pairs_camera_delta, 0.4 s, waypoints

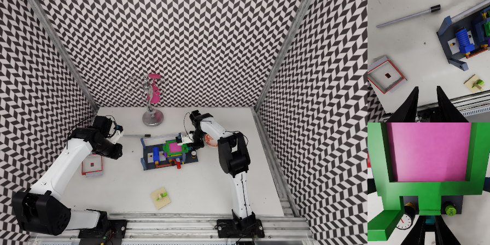R 50 143 967, -25 65 72, -16 -76 63, 16. L -320 149 801, 7 42 90, 97 19 -17, 34. Camera 880, -1 -63 -77

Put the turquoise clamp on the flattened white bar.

R: position x=+0 y=+2 z=+1 rotation rx=+0.2 ry=+0.3 rz=-0.4 grip=+15 | L: rotation rx=+0.1 ry=+0.0 rz=+0.0 grip=-1
